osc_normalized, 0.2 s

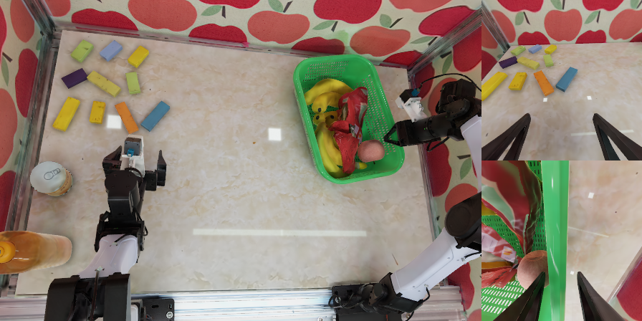R 427 -411 84, 13 15 -98, 16 -98 -13, 44. L 378 287 68, 88 -8 -46, -10 -99 -1, 89. Camera 149 194 849, 26 -19 -95, -5 -98 19

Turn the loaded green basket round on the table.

[0.001, 0.000, 0.015, -0.008, -0.009, -0.001, 0.11, 0.000, 0.000, 0.000, 0.000, 0.000, 0.000, -1.00]
